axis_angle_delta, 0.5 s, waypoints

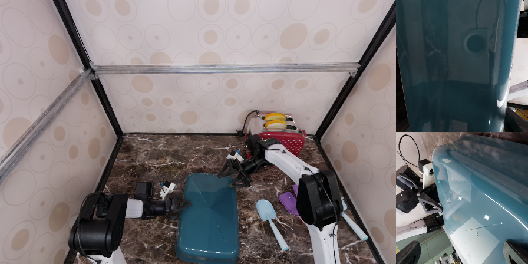R 378 -25 123, -26 80 -54, -1 -57 -82, 88. L 287 147 52, 15 -94 -31, -2 -31 95, 80. Camera -50 65 847, 70 4 -72, 3 -100 -2

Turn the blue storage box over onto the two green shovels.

right position: 0.0 -0.1 -0.2; rotation: -0.72 0.62 -0.30 0.8; gripper: 8.8
left position: 0.0 0.0 0.3; rotation: 0.05 -0.68 0.73 0.6; gripper: 8.8
